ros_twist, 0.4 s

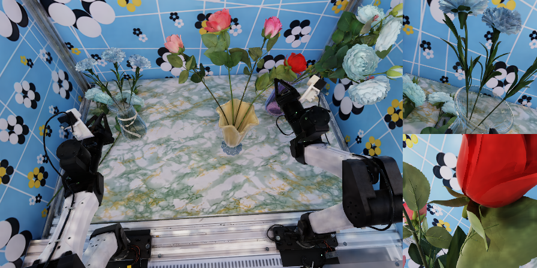R 431 -240 297, 91 31 27, 38 -39 -84, 4. L 352 340 259, 100 -1 -1, 0 -94 33, 28. Camera -88 29 827, 53 -1 -85, -5 -100 -2

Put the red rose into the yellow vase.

right_twist: {linear: {x: -0.002, y: 0.000, z: -0.001}, angular: {x: 0.00, y: 0.00, z: 0.00}}
right_gripper: {position: 0.000}
left_twist: {linear: {x: 0.000, y: 0.000, z: 0.000}, angular: {x: 0.00, y: 0.00, z: 0.00}}
left_gripper: {position: 0.028}
